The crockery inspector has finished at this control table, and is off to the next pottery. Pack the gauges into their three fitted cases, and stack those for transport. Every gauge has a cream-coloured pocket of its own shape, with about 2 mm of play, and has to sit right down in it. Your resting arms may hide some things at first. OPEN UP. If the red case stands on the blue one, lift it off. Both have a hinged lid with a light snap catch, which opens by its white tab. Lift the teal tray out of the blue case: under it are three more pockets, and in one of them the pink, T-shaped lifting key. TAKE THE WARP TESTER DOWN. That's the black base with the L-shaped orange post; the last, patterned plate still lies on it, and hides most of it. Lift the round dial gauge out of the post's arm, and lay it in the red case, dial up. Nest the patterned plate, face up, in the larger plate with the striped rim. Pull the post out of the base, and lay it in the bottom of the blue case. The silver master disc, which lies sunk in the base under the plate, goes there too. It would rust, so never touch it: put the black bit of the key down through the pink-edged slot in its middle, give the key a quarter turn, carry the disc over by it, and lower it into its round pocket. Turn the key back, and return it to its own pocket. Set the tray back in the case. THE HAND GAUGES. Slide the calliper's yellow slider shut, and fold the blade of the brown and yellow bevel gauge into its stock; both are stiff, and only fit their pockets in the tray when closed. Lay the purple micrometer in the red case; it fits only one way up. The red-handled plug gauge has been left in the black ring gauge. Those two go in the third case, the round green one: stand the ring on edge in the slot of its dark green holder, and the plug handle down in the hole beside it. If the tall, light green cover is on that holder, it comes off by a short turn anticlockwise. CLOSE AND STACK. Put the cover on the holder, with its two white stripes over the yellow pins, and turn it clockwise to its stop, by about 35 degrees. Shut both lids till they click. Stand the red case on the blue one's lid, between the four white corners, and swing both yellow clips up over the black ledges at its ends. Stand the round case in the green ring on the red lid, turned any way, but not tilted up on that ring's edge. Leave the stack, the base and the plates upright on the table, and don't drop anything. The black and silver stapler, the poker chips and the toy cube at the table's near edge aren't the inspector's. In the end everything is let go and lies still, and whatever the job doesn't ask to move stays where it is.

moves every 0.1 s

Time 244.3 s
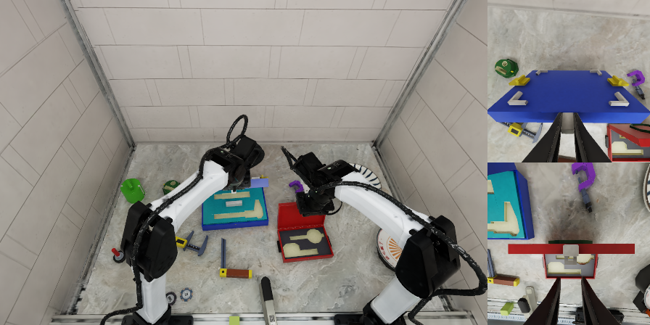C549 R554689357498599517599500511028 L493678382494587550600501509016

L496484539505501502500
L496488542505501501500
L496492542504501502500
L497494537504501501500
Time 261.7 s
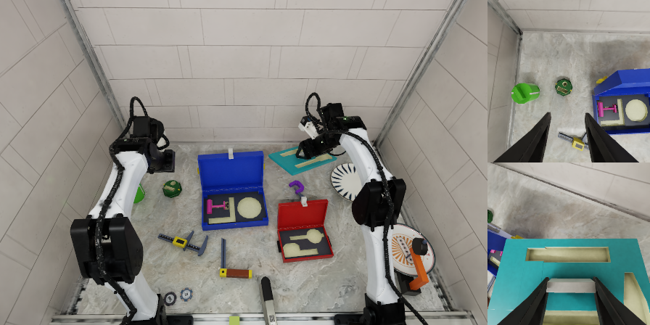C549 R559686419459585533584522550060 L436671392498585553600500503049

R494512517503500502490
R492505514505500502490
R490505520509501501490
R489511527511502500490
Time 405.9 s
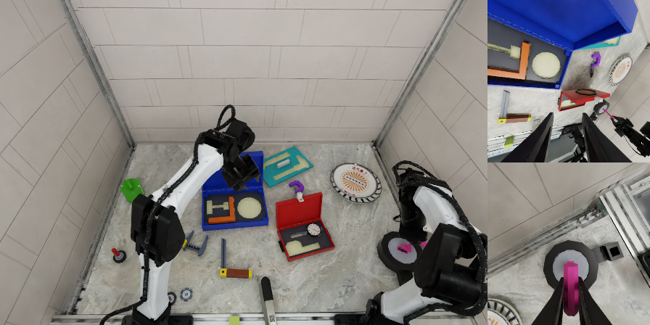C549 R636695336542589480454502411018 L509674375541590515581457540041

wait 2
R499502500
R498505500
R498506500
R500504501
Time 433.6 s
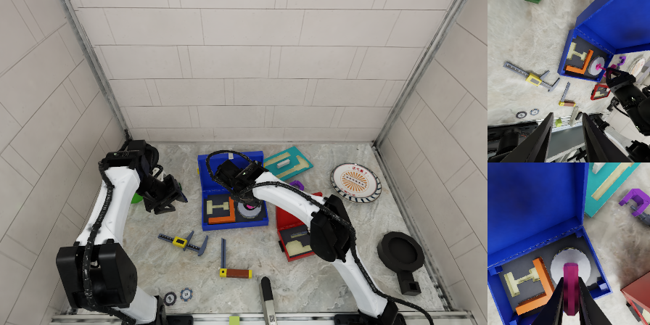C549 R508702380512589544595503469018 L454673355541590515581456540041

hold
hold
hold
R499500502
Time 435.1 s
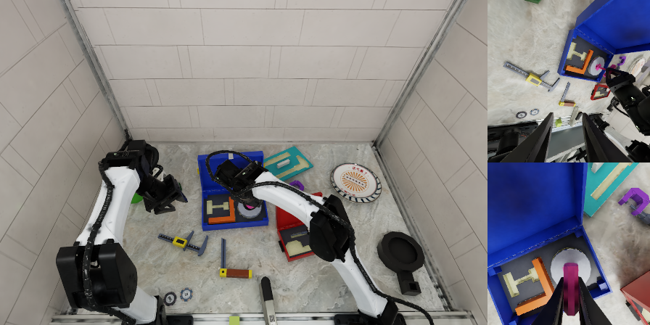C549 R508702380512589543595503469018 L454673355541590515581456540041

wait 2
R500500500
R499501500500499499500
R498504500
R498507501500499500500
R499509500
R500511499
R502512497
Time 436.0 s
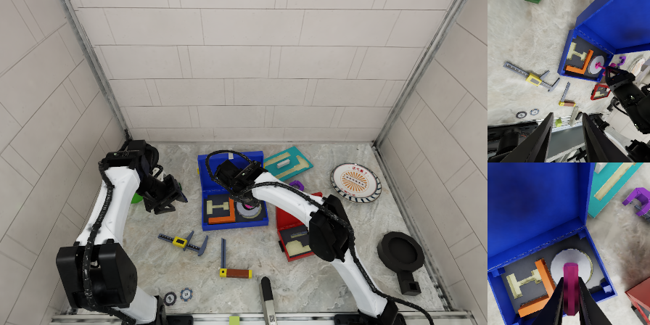C549 R507703381511589545595505469018 L454673355541590515581456540041

R503510496498499497500
R503509496498499498500
R503509496498499498500
R503509496498499498500
R503509496498499498500
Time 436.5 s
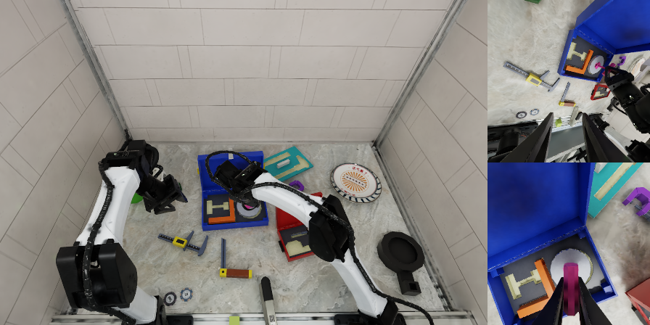C549 R507703381511589545595504469018 L454673355541590515581456540041

R503509496498499498500
R503508496497500498500
R503509496497500499500
R504508496497500499500
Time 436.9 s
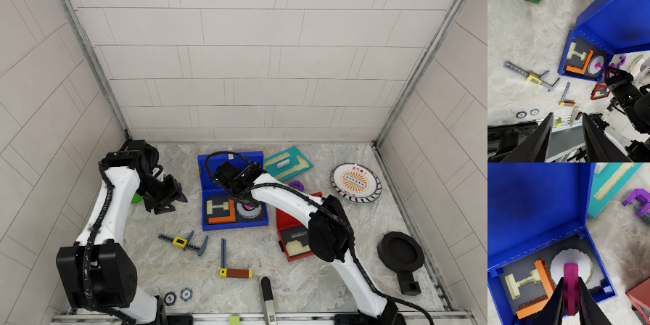C549 R507703381511588546595504469018 L454673355541590515581456540041

R504505495497500499500
R504502494496499498500
R503499494497499498500
R503495494497499499500
R503495494497500499500
R504496494497500499500
R503496494497500499500
R504496495497500499500
R504496495497500499500
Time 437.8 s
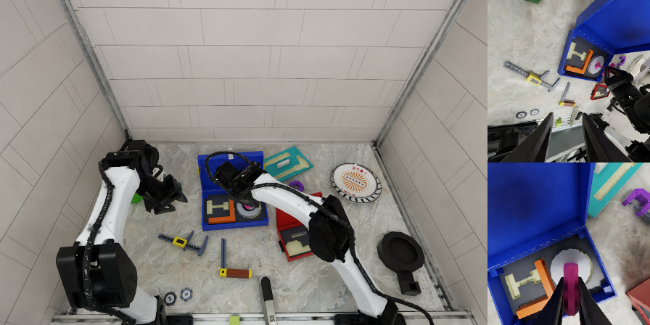C549 R507703381511588546595504469018 L454673355541590515581456540041

R504496495497500499500
R502495495
R501495497
R499495499
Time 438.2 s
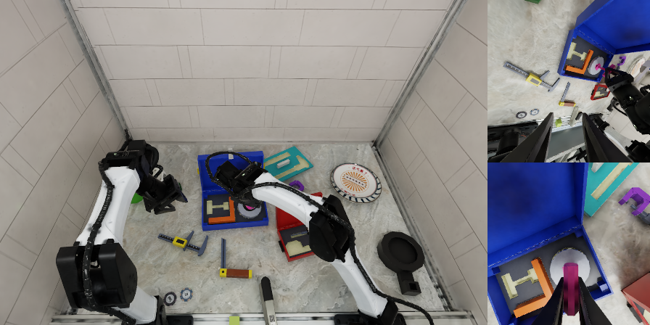C549 R508703380512589544595502469018 L454673355541590515581456540041

R498496499
R498497499
R498498499
hold
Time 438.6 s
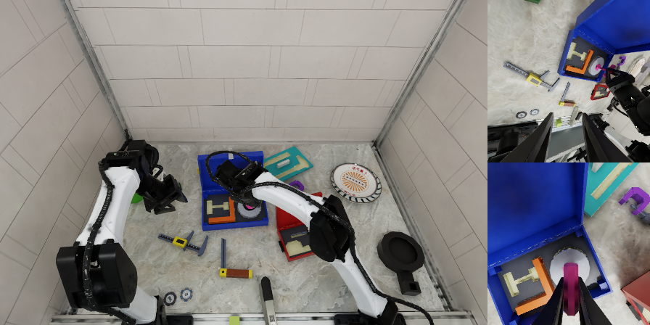C549 R508703380512589543595503469018 L454673355541590515581456540041

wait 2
R500500499500499499500
R500501498
R499503499
R498506500
R499508499
R500511498
R501511498
R501511498
R501508498
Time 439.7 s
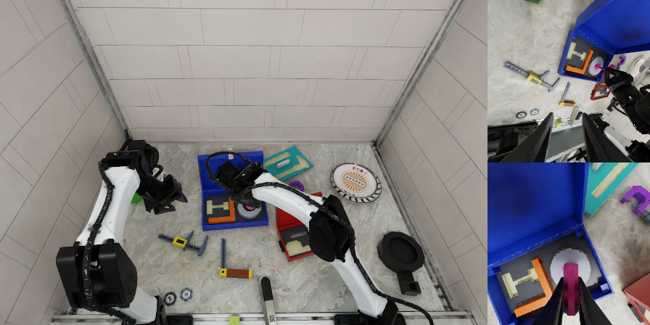C549 R508704380512589543595503469018 L454673355541590515581456540041

R501508498
R501508498
R501507498
R501507498
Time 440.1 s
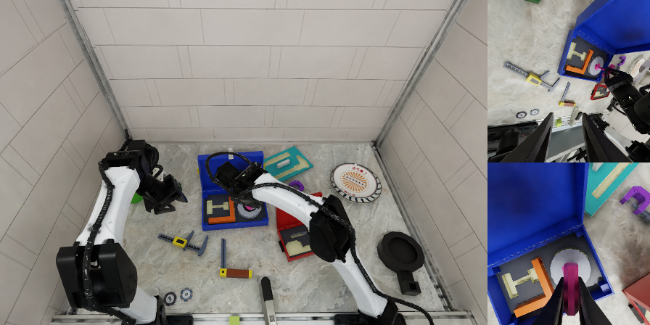C549 R508704380512589544595503469018 L454673355541590515581456540041

R501507498
R501507498
R501506497
R500503498
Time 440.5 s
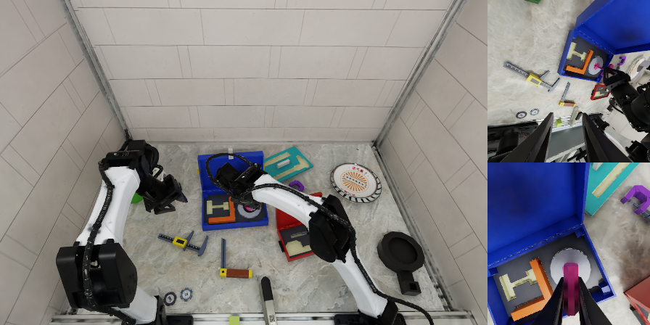C549 R508705380512589545595503469018 L454673355541590515581456540041

R500502498
R500501498
R496499503500492500500
R493496507502484501500
R493496507502477502500
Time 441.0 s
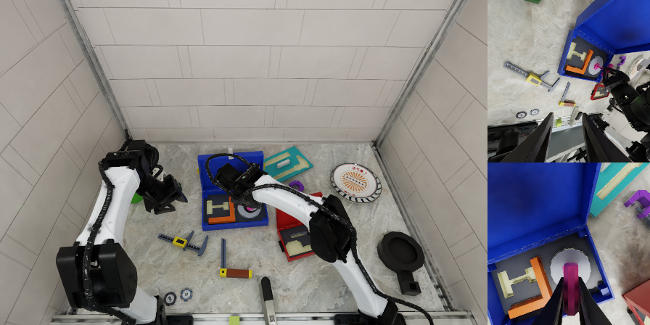C549 R508705380510588546597501477018 L454673355541590515581456540041

R494495507502473502500
R494495506502471503500
R493495505502470503500
R493495504502469503500
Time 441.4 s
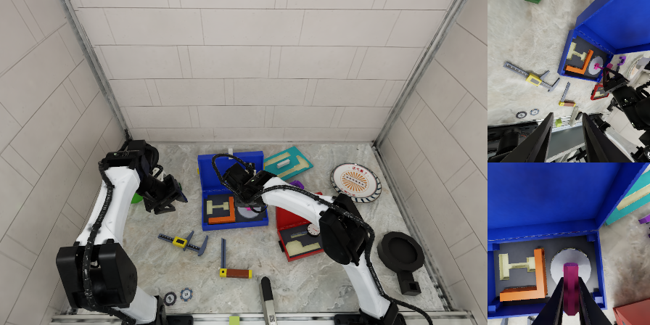C549 R508705380498588547600501504018 L454673355541590515581456540041

R494495503501469502500
R494495503501469502500
R494496501501469502500
R495496500501469503500
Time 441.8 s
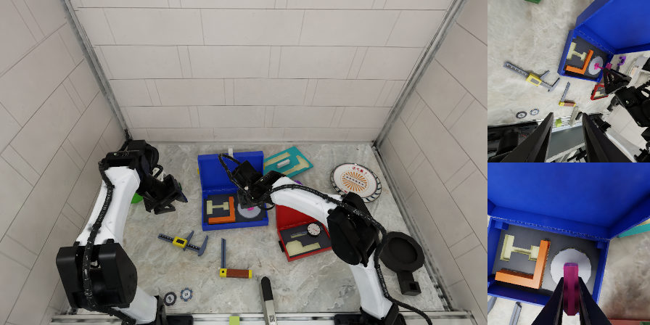C549 R508705380485589543595500532018 L454673355541590515581456540041

R496496500501468503500
R496496499501468502500
R496497498500468502500
R497497497500468502500
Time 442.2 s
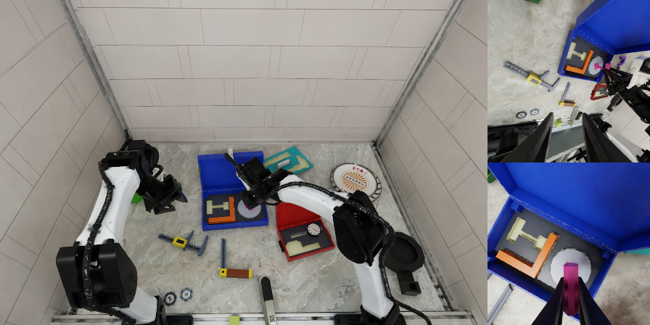C549 R508705380473589536581501559018 L454673355541590515581456540041

R498497497500468502500
R498498495500468503500
R498498495500468502500
R499499494500469502500
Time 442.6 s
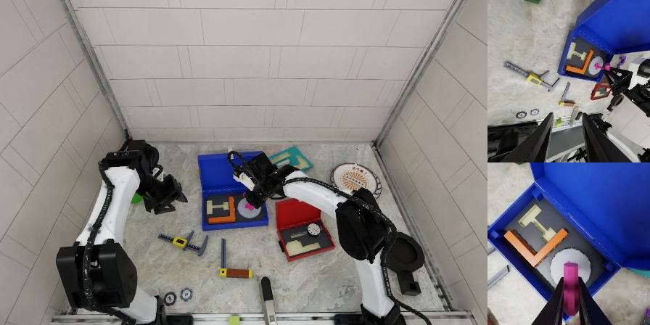C549 R508705380463589527560501580018 L454673355541590515581456540041

R500499494499469501500
R501500494498469500500
R501500493497469500500
R501499495498473501500
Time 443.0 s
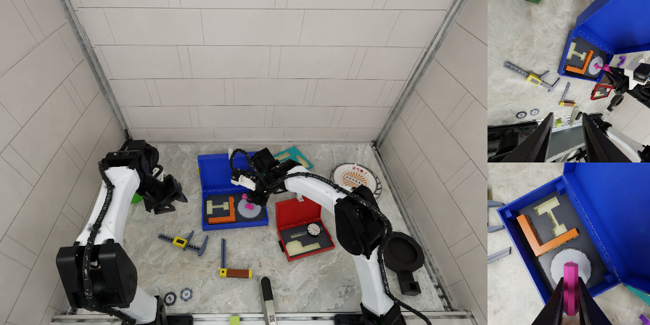C549 R508705379457589515535500594018 L454673355541590515581456540041

R501499498498477501500
R501498501498482501500
R501498500498488501500
R501498500498494502500
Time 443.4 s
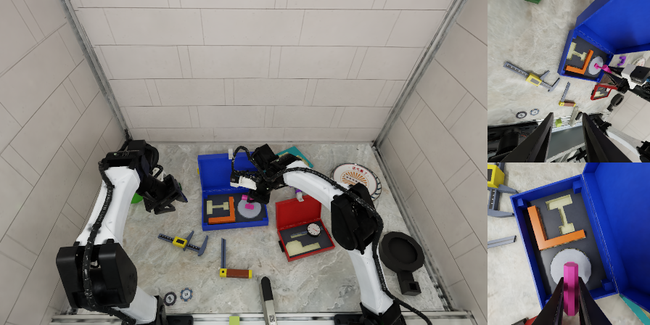C549 R508705379456589507518501598018 L454673355541590515581456540041

R501498500498497502500
R501498501
R500498501
R500497502
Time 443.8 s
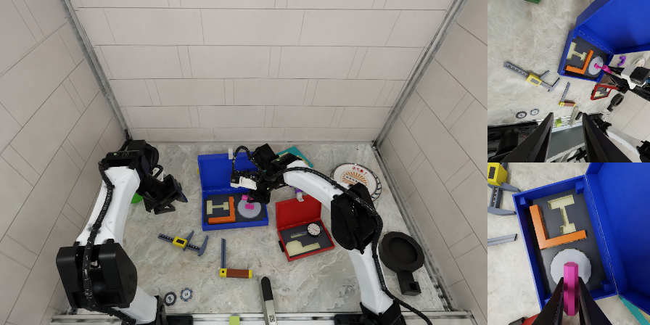C549 R508705379455589506516501599018 L454673355541590515581456540041

R500497501
R500498501
R499498501
R499498501
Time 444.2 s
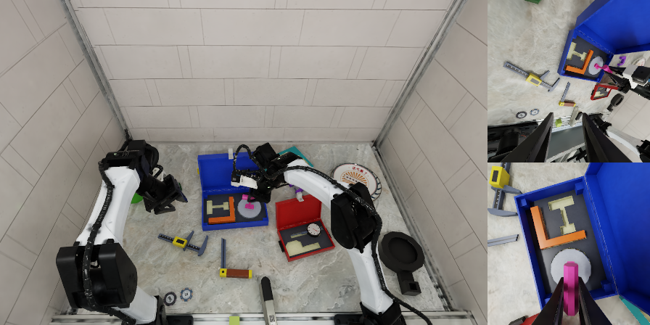C549 R508705380454589505516503599018 L454673355541590515581456540041

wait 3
R499498500501502499500
R499497500501503498500
R499493499501503498500
R499490499501502499500
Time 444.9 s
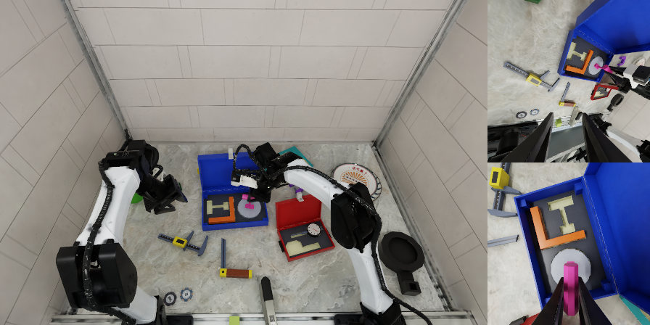C549 R508704380454589505517503598018 L454673355541590515581456540041

R499490500
R499492499
R499494499
R499494499
R499494499
R499495499
R499495500
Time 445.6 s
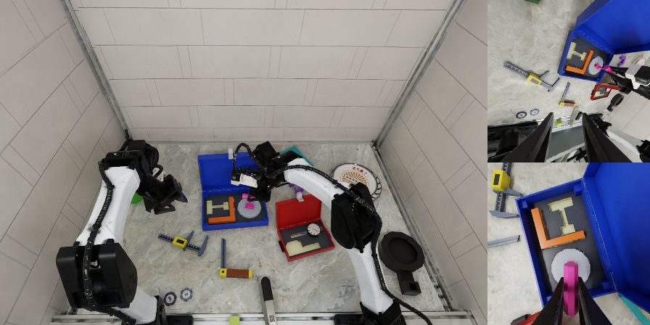C549 R508703380454589505518503598018 L454673355541590515581456540041

R499495499
R499495499
R500495500
R500495500
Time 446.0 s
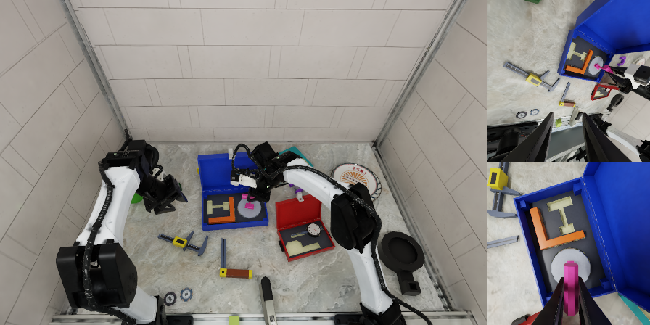C549 R508704380455589506518503598018 L454673355541590515581456540041

R500494500
R500495500
R500495500
R500495500
R500497500
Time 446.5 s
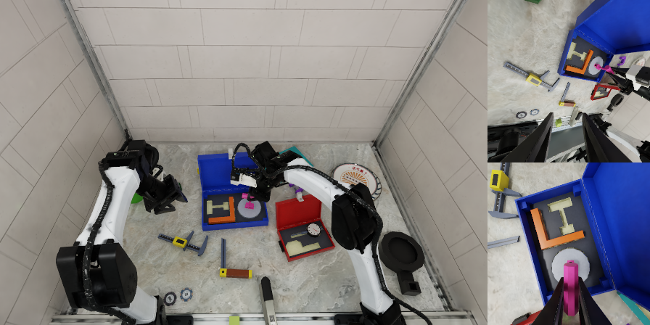C549 R508702379456589506519502598018 L454673355541590515581456540041

hold
R499501502
R498501504
R498501505
R498501504
R498501504
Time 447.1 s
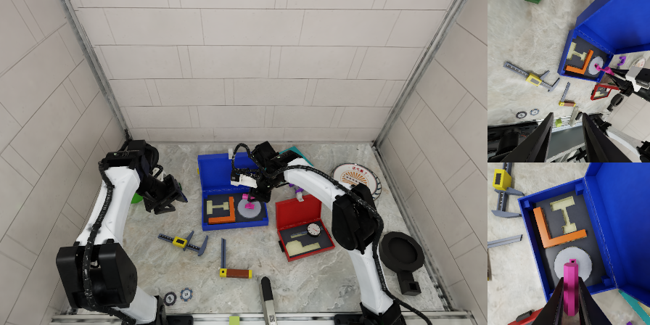C549 R508702378456590505518503598018 L454673355541590515581456540041

R498501504
R499501503
R500501502
R501502501
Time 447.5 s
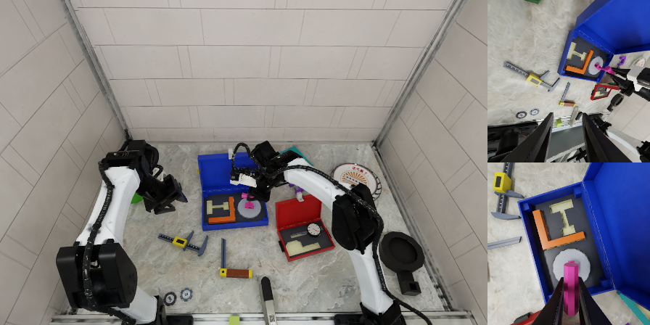C549 R507702379455589506518502598018 L454673355541590515581456540041

R501502501
R501503500
R501503500
R502498497499500499500 L506496507500496493500
R504494495498501498500 L512492514500492485500
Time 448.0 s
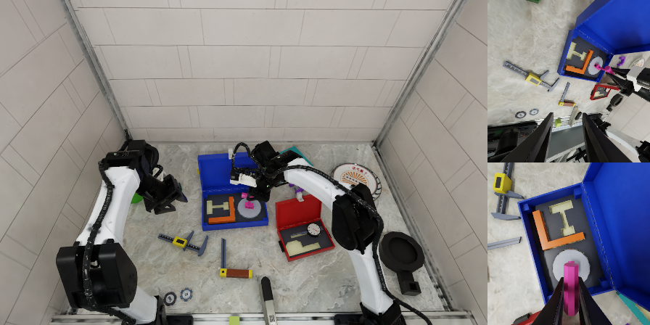C549 R507702379455589507518502598018 L455673355543589515579455541041

R505485493497501497500 L516489521501489478500
R506476492496501497500 L518486526502487474500
R500472499501503501500 L515487522502490478500
R495477505504506505500 L512491516501493483500
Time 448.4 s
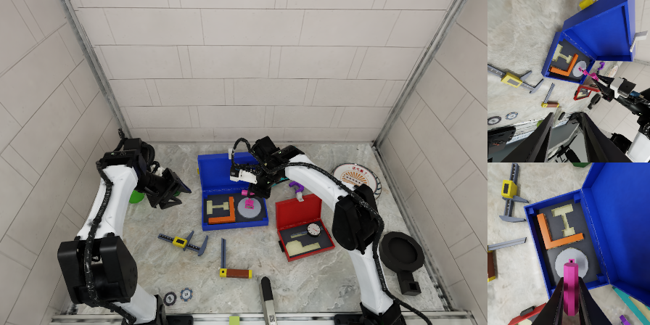C549 R507696379455589507519502598018 L458671361556580521564441550041

R492480505506511508500 L513492516501493483500
R487475507508515511500 L514490518501492481500
R483468508511518515500 L516487522501490477500
R480461511514521517500 L517486524501489474500
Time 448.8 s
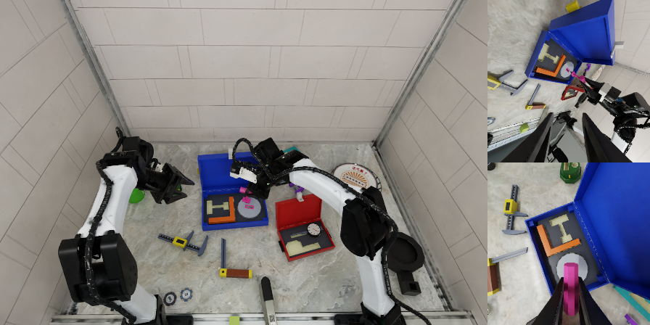C549 R505692379448584516530500595018 L462668366566570528549432554041

R481459511515523518500 L518486526501488472500
R482458514515525518500 L518484527502488471500
R483458514516526519500 L518480528503488471500
R484458514516526519500 L518475528505489472500
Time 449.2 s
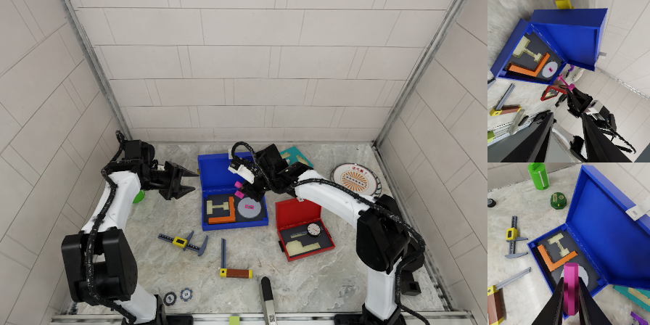C549 R500685378442573535548496588018 L466668373576554537523425562041

R485458513516527520500 L518468527507489472500
R486455514516527520500 L517463526509489473500
R488454514516527521500 L519471519507491475500
R490453514516527521500 L520480513506493478500
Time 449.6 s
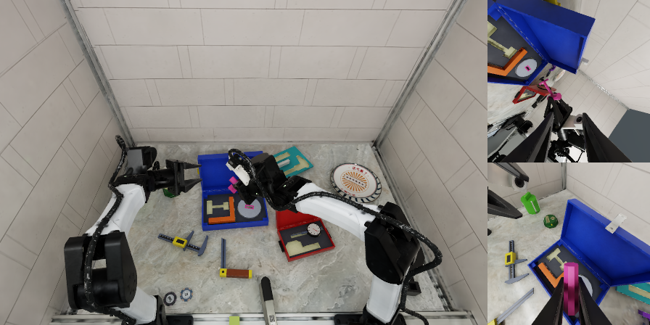C549 R495678377441560554565496576018 L469666380580536548496423564041

R493462511513521516500 L515483507505497485500
R495470507510515512500 L510481504506499491500
R497469509511516512500 L507477503508501495500
R498465510512519514500 L506481499508502497500
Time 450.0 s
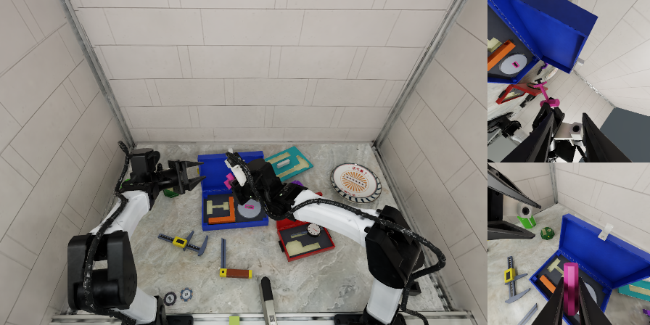C549 R492674378444552564574496567018 L471665382580529552486424564041

R496458510514523518500 L506485497507503498500
R496453510515525521500 L507487496506503499500
R497453510516526521500 L506490495505503499500
R499457509515525520500 L504494496504502500500
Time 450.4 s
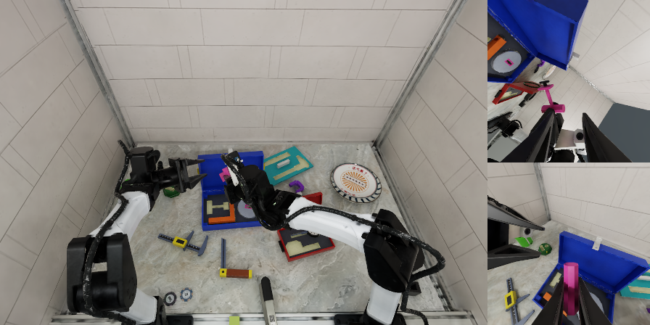C549 R489666378449537578584500555018 L472662382582525552486421560041

R501463509513523518500 L502498498
R503473509509519514500
R501481509507515511500
R498486508506513509500
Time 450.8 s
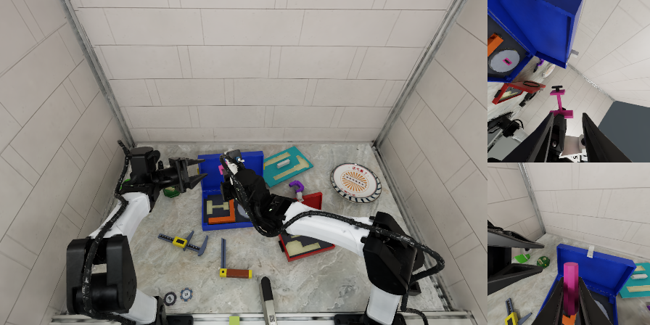C549 R488660378457527586590504544018 L472661382582524552486421559041

R494487506506511509500
R492485504506510509500
R492483503506509509500
R493482504506509509500
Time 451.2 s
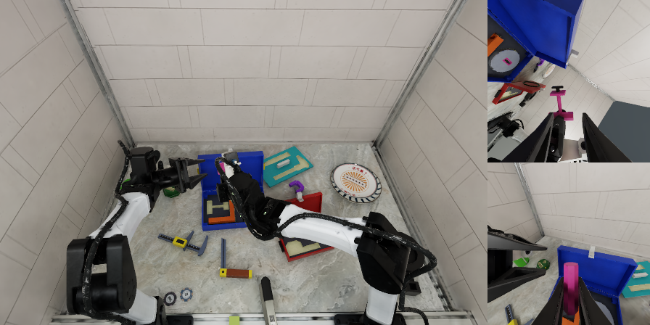C549 R486660377459525588591505541018 L472661381582524552486421559041

R495483505506508509500
R498486506505507508500
R499488506504507507500
R499490506503506506500
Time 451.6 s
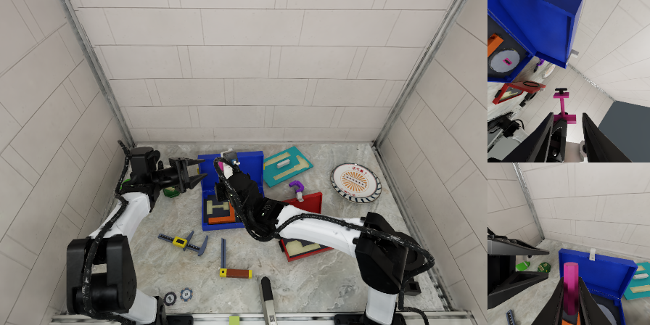C549 R485658377460522589592507539018 L473661381582524552486420559041

R499491505503506505500
R499491505503506505500
R499492504503505505500
R500493503502503504500
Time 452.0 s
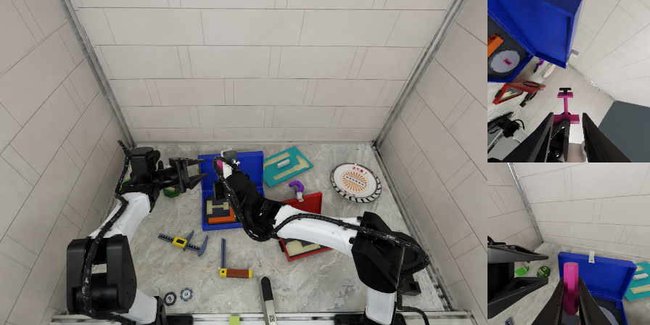C549 R485657378463519591593509536018 L473661381582524552487420559041

R500495502501502502500
R500497501
hold
R500503499
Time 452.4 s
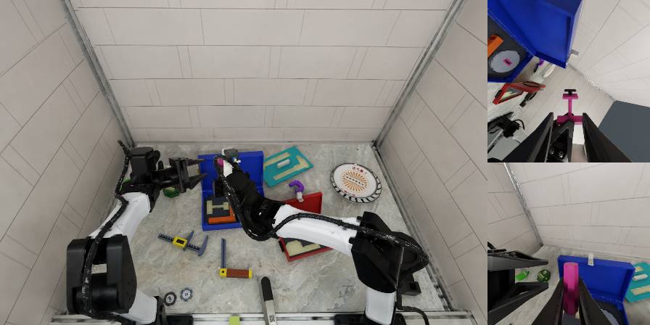C549 R485655379465517592593511534018 L472661382582524552487420559041

R500504499
R500504499
R500504499
R499504499
R499504499
R500503499
R500503499
R500503499
R500503499
R500503499
R500503499
R500503500
R500503500
R500503500
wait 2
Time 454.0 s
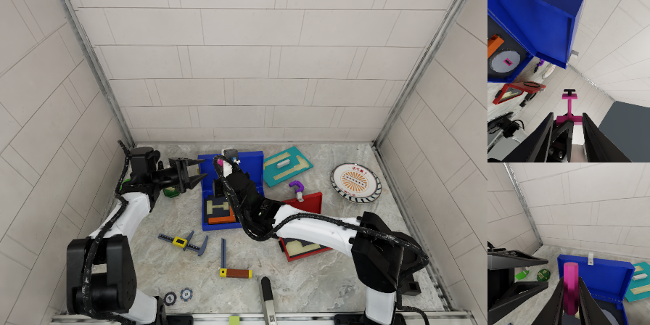C549 R485655379465517592593510534018 L472661382582524552486421559041

L505500505499500500521
L510501510499499501521
L514500513500499501511
L513497516
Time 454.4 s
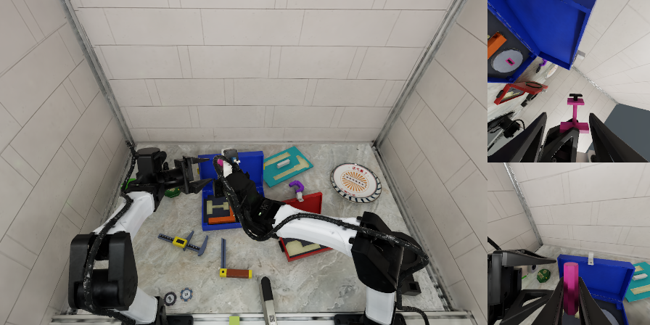C549 R485656379465518592593510534018 L476665382582527550488423562061

L510490517503498500500
L504485516505498499500
L504483514506498499500
L504485513505499499500
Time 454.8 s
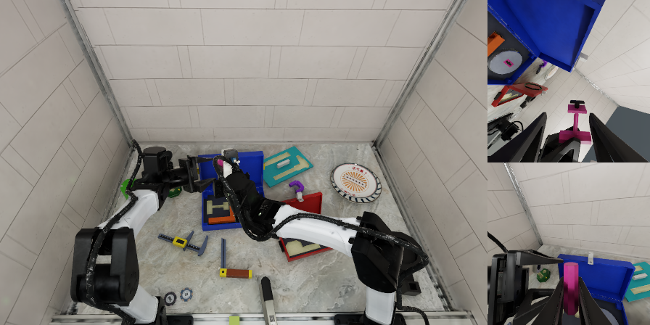C549 R485656379465518592593510534018 L479666384582528550488423563061

L507486512505500499500
L507487512504500499500
L507487512505500499500
L505486512505499499500
